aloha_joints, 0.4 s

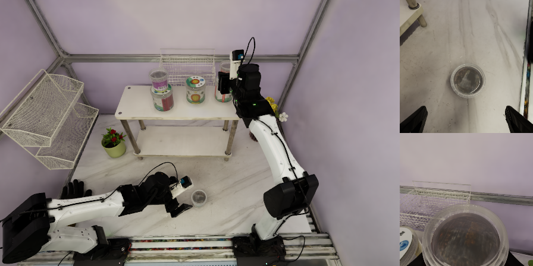R joints 15 96 106 -18 4 0, 503 -183 465, 98 18 -13, 18 -98 0, 58. L joints -58 75 36 -3 9 8, 167 -17 118, 25 -71 -66, -94 -34 1, 91. Camera -133 -60 885, 64 -2 -77, -2 -100 1
[-1.015, 1.315, 0.634, -0.048, 0.154, 0.140, 0.99, 0.254, 1.670, 1.854, -0.317, 0.077, 0.003, 0.62]

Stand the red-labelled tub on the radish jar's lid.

[-1.034, 1.330, 0.607, 0.000, 0.122, 0.122, 1.00, 0.263, 1.691, 1.883, -0.280, 0.097, 0.007, 0.60]
